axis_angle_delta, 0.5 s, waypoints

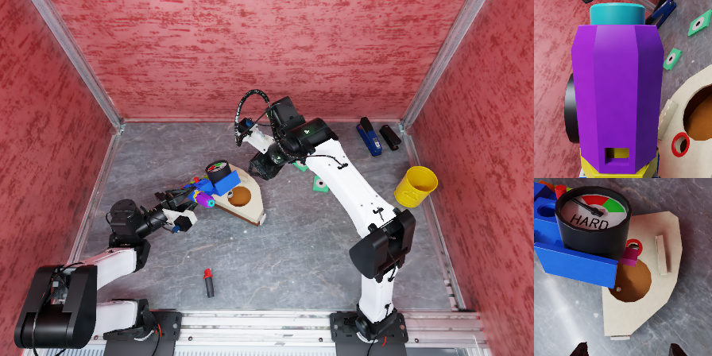R 363 -5 257, 21 54 -82, 84 -53 -12, 43. L 316 174 178, 64 -77 -9, -44 -27 -86, 36. Camera -83 -38 924, 52 1 -85, 1 -100 -1

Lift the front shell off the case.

right position: 4.9 2.1 -4.5; rotation: 0.47 -0.82 0.31 10.2; gripper: 3.0
left position: 2.5 3.6 0.8; rotation: 0.60 -0.71 0.37 16.3; gripper: 0.0
